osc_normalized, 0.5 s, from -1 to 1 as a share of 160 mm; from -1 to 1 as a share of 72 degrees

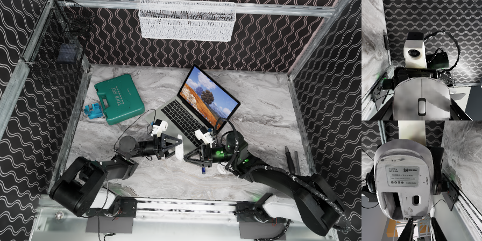R 160 9 196, -10 99 -12, 4 -12 -99, 22. L 204 42 211, 11 -99 10, 1 10 100, 57. Camera -110 44 989, 47 -1 -88, 3 -100 2

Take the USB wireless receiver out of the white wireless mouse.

[0.000, -0.014, -0.006, -0.001, 0.002, 0.001, 0.98, 0.012, 0.008, 0.001, 0.000, 0.000, 0.000, -0.02]
